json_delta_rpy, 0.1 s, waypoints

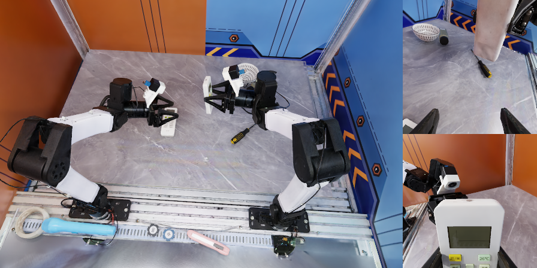R 354 -48 225, 16 98 -8, 97 -17 -16, 52. L 326 84 161, 28 -91 -30, -90 -35 25, 70. Camera -162 -40 842, 50 2 -86, 6 -100 1

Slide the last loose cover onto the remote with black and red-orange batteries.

{"right": {"position": {"x": -0.6, "y": 10.0, "z": -35.0}, "rotation": {"roll": -14.8, "pitch": 10.5, "yaw": -13.3}, "grip": 0.13}, "left": {"position": {"x": -17.9, "y": 49.0, "z": -25.0}, "rotation": {"roll": 15.6, "pitch": 13.6, "yaw": 13.6}, "grip": 0.76}}
